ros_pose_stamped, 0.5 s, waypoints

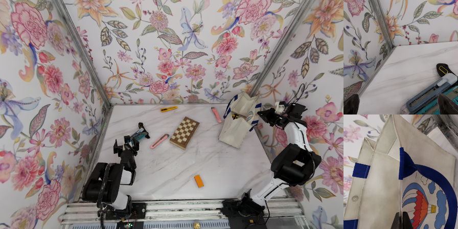R 468 -481 222, 81 27 -52, -24 -66 -72, 5. L 351 348 121, 93 35 -10, 32 -92 -24, 96. Camera -89 79 899, 63 -2 -77, -2 -100 1
right_pose: {position: {x: 0.4677, y: -0.4807, z: 0.2225}, orientation: {x: -0.822, y: 0.288, z: -0.391, w: 0.298}}
right_gripper: {position: 0.0049}
left_pose: {position: {x: 0.3510, y: 0.3479, z: 0.1209}, orientation: {x: -0.740, y: -0.042, z: -0.641, w: 0.201}}
left_gripper: {position: 0.0956}

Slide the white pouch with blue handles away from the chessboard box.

right_pose: {position: {x: 0.4692, y: -0.4818, z: 0.2260}, orientation: {x: -0.820, y: 0.286, z: -0.397, w: 0.298}}
right_gripper: {position: 0.0000}
left_pose: {position: {x: 0.3510, y: 0.3480, z: 0.1211}, orientation: {x: -0.739, y: -0.042, z: -0.641, w: 0.201}}
